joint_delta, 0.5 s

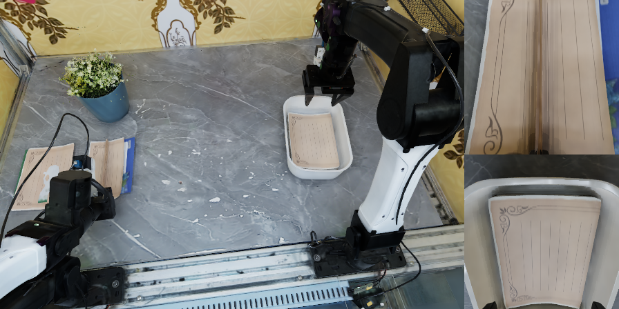R joints 1 111 94 -75 0 9, 359 -293 130, -2 1 -100, -13 -99 0, 63. L joints -18 48 3 -4 -14 -14, 215 274 21, 68 3 -73, 3 -100 -2, 2. Camera -115 -13 702, 51 -6 -86, -12 -99 0

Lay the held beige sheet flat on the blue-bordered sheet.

R500500500500500500501 L502495500511511506498
